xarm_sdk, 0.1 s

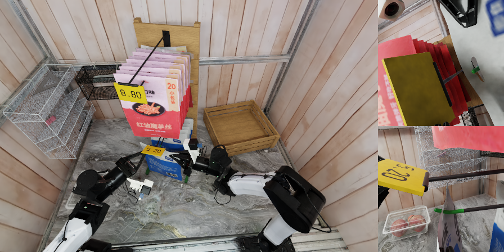R 295 31 249, 37 93 8, 93 -36 -11, 3. L 275 134 300, 68 -73 8, 38 26 -89, 2. Camera -94 -9 858, 66 -4 -75, -8 -100 -1
right.set_servo_cartesian([295.1, 30.7, 248.9, -52.7, -82.3, -58.9])
right.set_gripper_position(27)
left.set_servo_cartesian([275.4, 134.2, 300.1, -84.7, 26.7, -134.3])
left.set_gripper_position(20)

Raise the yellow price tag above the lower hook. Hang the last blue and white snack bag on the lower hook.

right.set_servo_cartesian([300.0, 26.4, 247.7, -52.6, -82.3, -59.6])
right.set_gripper_position(3)
left.set_servo_cartesian([275.5, 134.2, 299.9, -84.7, 26.8, -134.3])
left.set_gripper_position(18)
